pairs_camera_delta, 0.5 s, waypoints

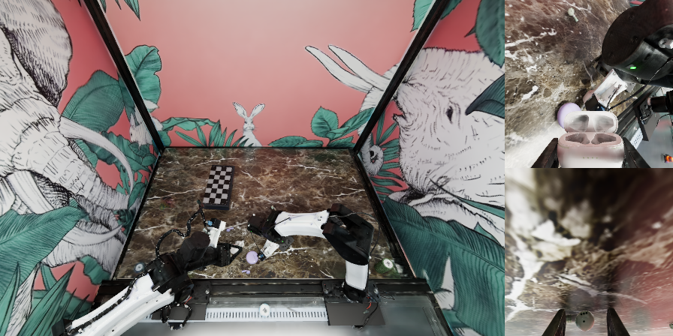R 131 301 874, 31 38 87, -65 -58 48, 33. L -66 290 732, 73 5 68, 68 -18 -71, 49. Camera 880, 1 -63 -77

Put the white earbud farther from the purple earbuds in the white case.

R: position x=+1 y=+0 z=+0 rotation rx=+0.3 ry=+0.2 rz=-0.2 grip=-23 | L: grip=-42
